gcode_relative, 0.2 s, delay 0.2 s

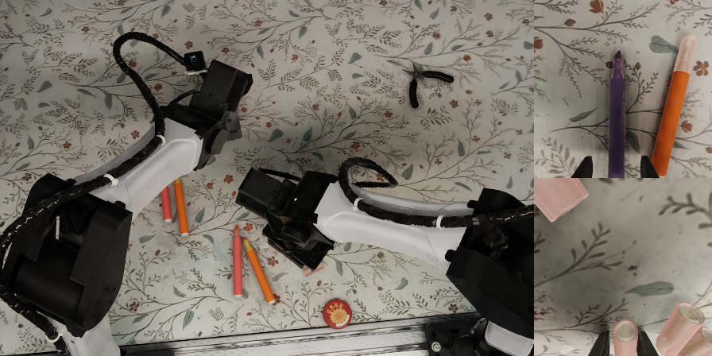R 176 -6 15, -9 8 -99, -66 -75 1, 18. L 419 123 46, 51 6 -86, 11 -99 -1, 36. Camera 50 46 849, 30 -2 -96, -9 -100 -1

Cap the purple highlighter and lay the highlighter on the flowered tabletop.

T1 G91 G1 X-0.6 Y-0.4 Z13.2 A0.3 B-0.1 C0.0 S0.0
T2 G91 G1 X3.7 Y1.0 Z-10.9 A0.2 B-0.1 C-0.2 S37.5
